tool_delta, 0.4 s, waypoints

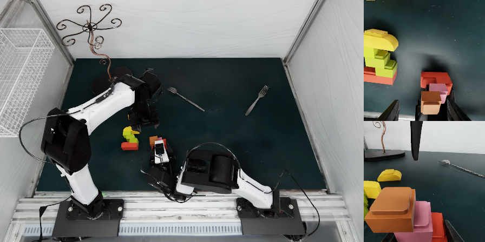R -97 823 357, -16 13 98, 99 0 16, 46. L -145 748 403, 4 100 -3, 97 -3 22, 59. Camera 861, -1 87 50, 100 1 0

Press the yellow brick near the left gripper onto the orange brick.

R498502500499500499495 L619453521503504493523
